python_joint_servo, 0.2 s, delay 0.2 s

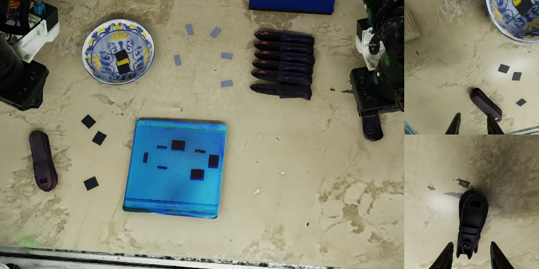R joints 13 105 72 -58 1 2, 311 -236 46, -4 -2 -100, 19 -98 1, 43. L joints 0 97 77 -69 0 25, 307 301 107, 0 0 -100, -43 -90 0, 29. Camera 3 2 860, 31 4 -95, 1 -100 -4
right.servo_j([0.233, 1.825, 1.249, -1.018, 0.020, 0.034])
right.gripper.move(0.043)
left.servo_j([-0.008, 1.690, 1.335, -1.201, 0.000, 0.430])
left.gripper.move(0.029)

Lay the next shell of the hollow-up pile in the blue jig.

right.servo_j([0.235, 1.799, 1.242, -0.994, 0.013, 0.047])
right.gripper.move(0.044)
left.gripper.move(0.028)
